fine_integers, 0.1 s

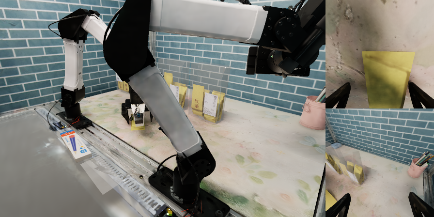R 292 -355 287, 85 44 -28, 46 -89 3, 90. L 177 70 18, 13 9 -99, -77 63 -4, 92. Camera -292 -502 377, 67 63 -39, 68 -73 0
29170,-35499,28668,-22431,-5750,-17001,9025,17691,7010,1803,-12800,26918,420,9219

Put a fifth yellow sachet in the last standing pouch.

28831,-34891,28750,-22008,-5687,-16664,9028,16973,7843,1607,-12614,26985,1272,9240
